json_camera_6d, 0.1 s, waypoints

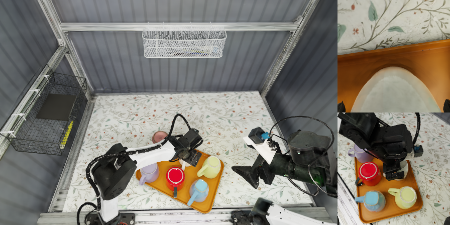R 232 136 556, -60 -1 80, 64 -61 47, 97. L 91 200 885, 26 27 93, 83 42 -36, 97. Camera 882, -1 -63 -78
{"right": {"position": [0.232, 0.136, 0.556], "rotation": [-0.486, -0.793, -0.368, 0.638, -0.610, 0.470], "gripper": 0.097}, "left": {"position": [0.091, 0.200, 0.885], "rotation": [0.488, -0.865, 0.114, 0.833, 0.423, -0.356], "gripper": 0.097}}

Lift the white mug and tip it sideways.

{"right": {"position": [0.232, 0.136, 0.556], "rotation": [-0.486, -0.793, -0.367, 0.638, -0.610, 0.470], "gripper": 0.097}, "left": {"position": [0.090, 0.201, 0.885], "rotation": [0.491, -0.864, 0.115, 0.833, 0.426, -0.354], "gripper": 0.038}}
